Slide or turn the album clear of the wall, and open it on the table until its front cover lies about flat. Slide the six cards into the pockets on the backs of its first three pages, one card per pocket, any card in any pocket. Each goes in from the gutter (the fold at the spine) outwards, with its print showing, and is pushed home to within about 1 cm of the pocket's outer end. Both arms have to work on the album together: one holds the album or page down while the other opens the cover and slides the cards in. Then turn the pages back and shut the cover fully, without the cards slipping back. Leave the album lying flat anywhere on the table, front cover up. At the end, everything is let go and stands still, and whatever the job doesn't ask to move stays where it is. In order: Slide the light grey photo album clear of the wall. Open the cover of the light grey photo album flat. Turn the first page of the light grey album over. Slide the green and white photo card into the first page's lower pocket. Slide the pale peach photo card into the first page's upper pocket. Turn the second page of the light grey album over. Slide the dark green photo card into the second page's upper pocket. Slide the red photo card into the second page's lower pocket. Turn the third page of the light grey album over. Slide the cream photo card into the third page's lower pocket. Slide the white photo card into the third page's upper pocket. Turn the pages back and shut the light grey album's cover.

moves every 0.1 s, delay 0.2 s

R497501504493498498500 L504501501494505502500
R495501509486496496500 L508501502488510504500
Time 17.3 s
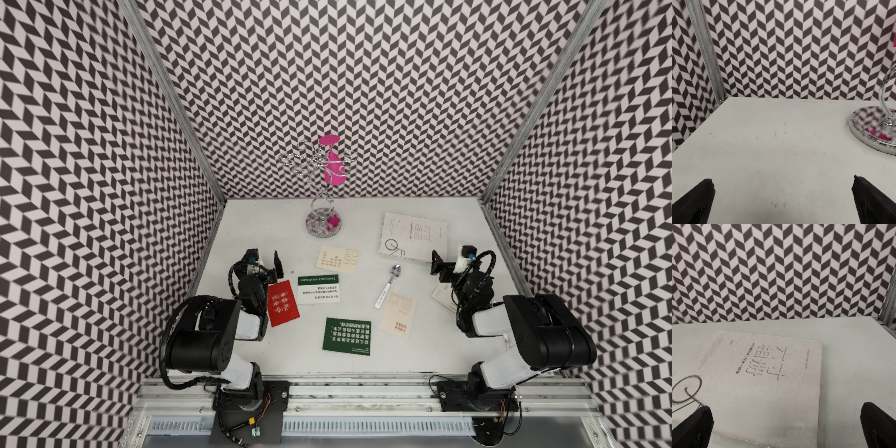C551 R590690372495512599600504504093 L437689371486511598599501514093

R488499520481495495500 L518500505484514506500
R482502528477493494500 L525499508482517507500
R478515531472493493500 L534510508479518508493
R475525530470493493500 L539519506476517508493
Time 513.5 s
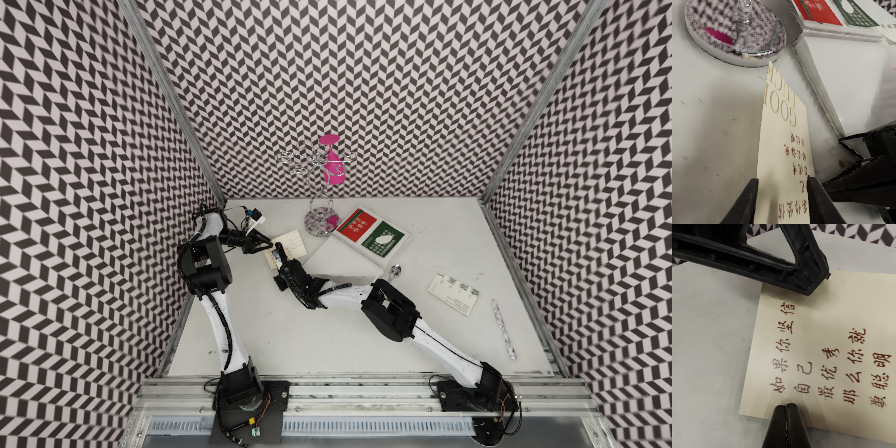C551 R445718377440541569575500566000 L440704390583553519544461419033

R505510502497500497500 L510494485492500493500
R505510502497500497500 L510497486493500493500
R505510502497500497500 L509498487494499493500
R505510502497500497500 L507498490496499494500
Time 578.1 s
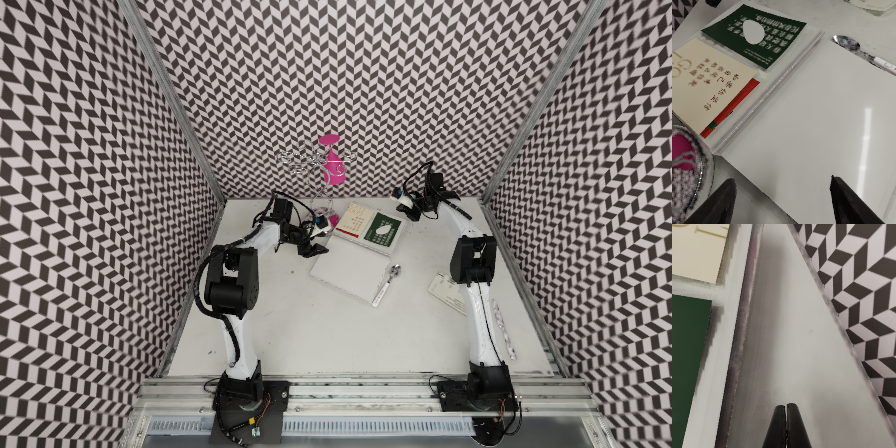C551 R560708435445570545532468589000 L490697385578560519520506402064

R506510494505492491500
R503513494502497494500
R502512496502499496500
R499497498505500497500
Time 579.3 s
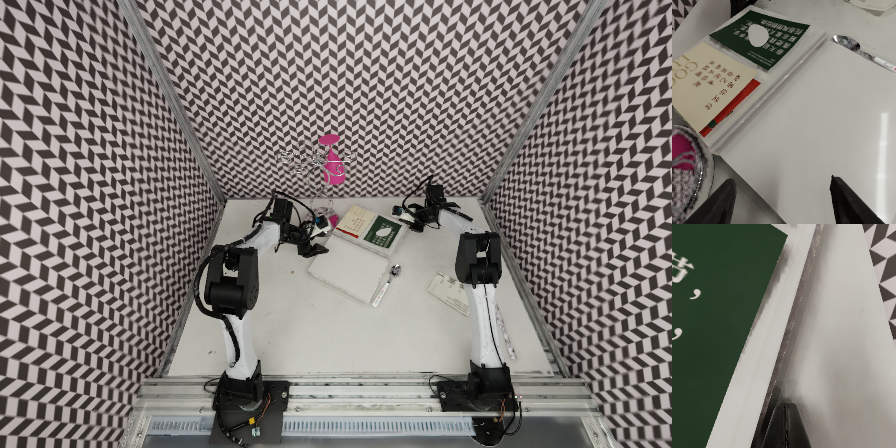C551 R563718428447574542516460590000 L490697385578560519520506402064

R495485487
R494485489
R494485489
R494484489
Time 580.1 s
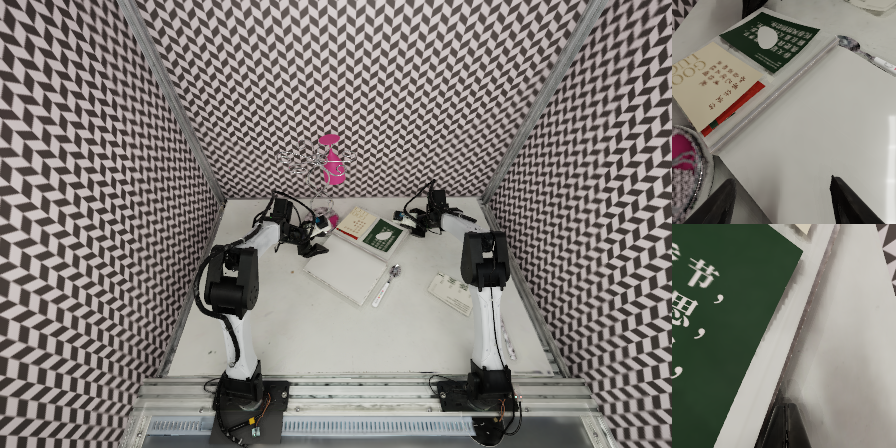C551 R563718422448574542516460590000 L490697385578560519520506402064

R493484496
R493484496
R494485497
R495489498
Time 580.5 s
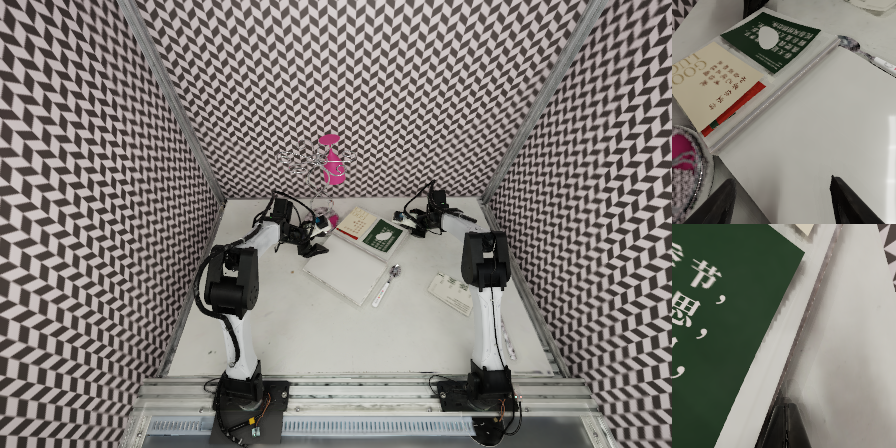C551 R563718421448574542516460590000 L490697385578560519520506402064

R498496498
R501503498
R503504499
R503504499
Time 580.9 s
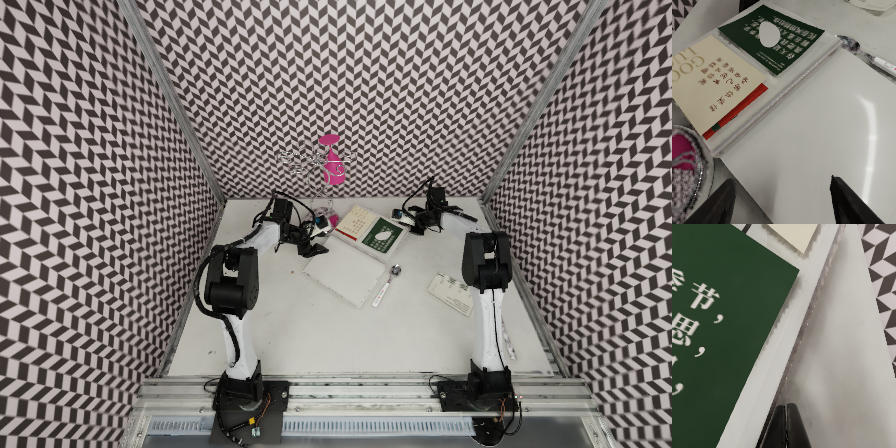C551 R561713421448573543514457589000 L490697385578560519520506402064

R502504499
R502504499
R502504499
R502503499
R501503499
R501503500
R500503500
R500503500
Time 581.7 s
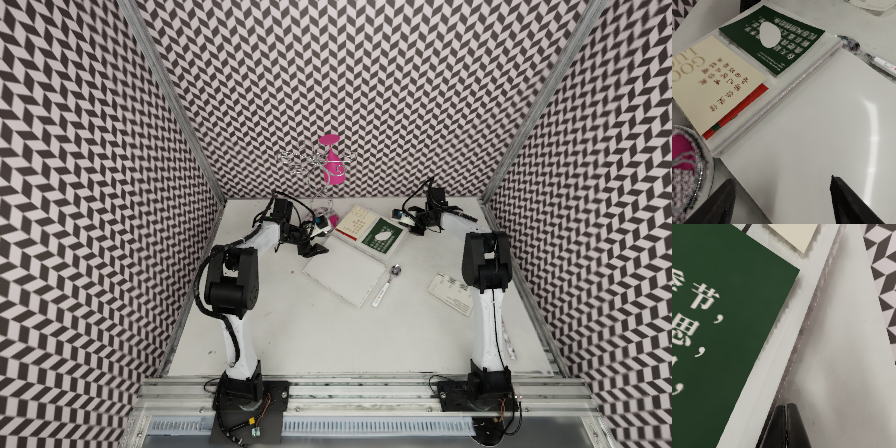C551 R561714421448574543515458590000 L490697385578560519520506402064

R497502498
R495502496
R493502494
R490498494
R486492495503500500500
R483486497505499500500
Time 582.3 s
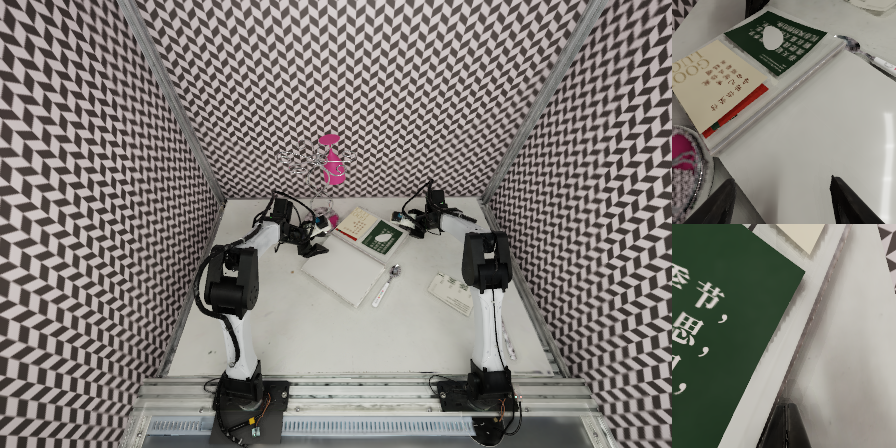C551 R561717419449576541516462591000 L490697385578560519520506402064

R481484497505499500500
R482484498506499501500
R484484499506499501500
R486484500506499501500
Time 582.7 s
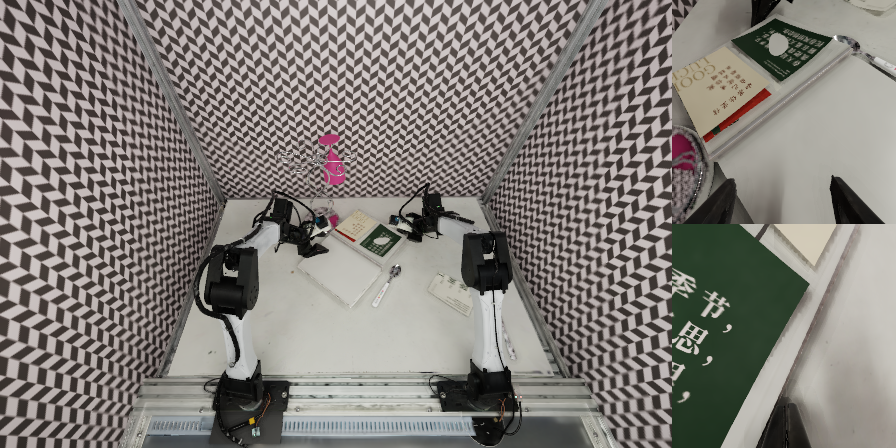C551 R559718416450577540516463591000 L490697385578560519520506402064

R490482507505499501500
R494481511505499501500
R497473514505499502500
R499467517505499502500
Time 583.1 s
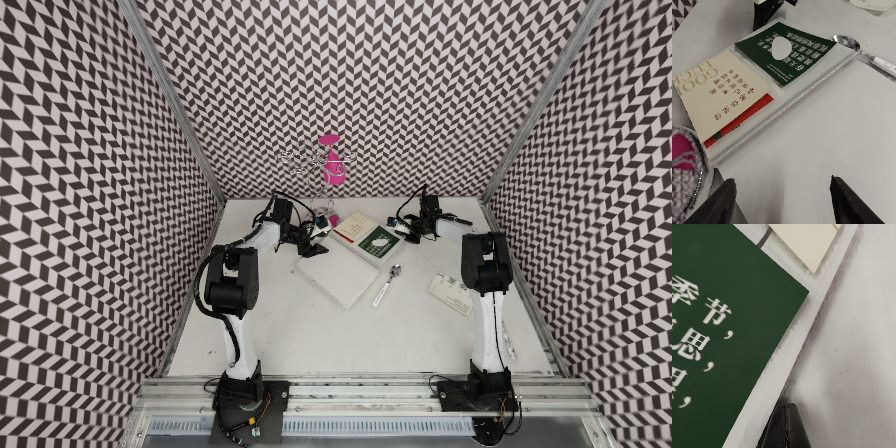C551 R557718414450577540516462591000 L490697385578560519520506402064

R499459513505499501500
R498455509504498501500
R497465504503498501500
R498471504503498501500
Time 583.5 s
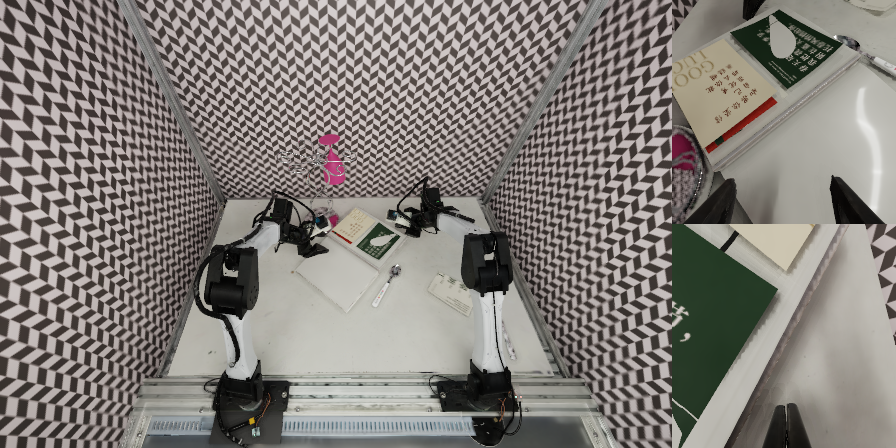C551 R557711417450576542516461591000 L490697385578560519520506402064

R498477504504498501500
R497478505505498502500
R497478507506498502500
R497478508507498502500
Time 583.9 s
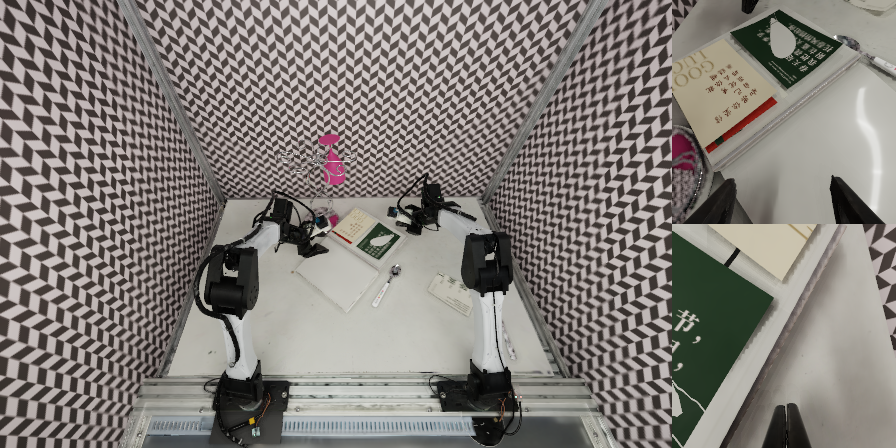C551 R557709417450577539516463592000 L490697385578560519520506402064

R498479508507498502500
R498482506506499501500
R499487505504500501500
R500493504
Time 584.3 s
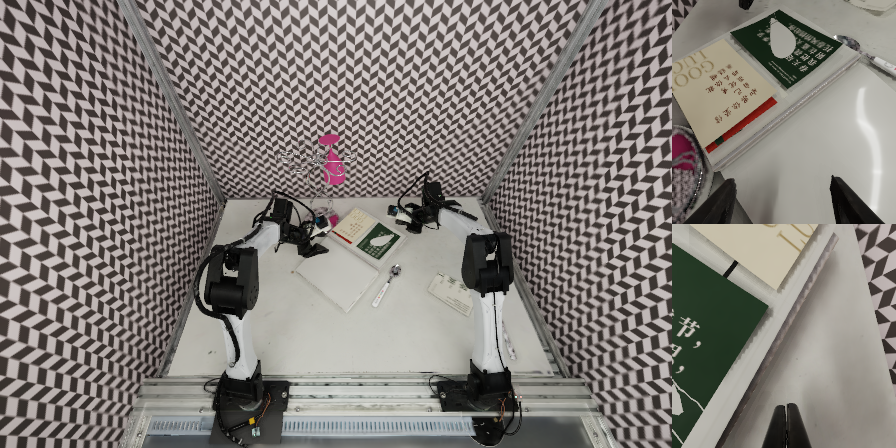C551 R556706417449576540515461591000 L490697385578560519520506402064

R500499503
R500502501
R501503501
R501503500
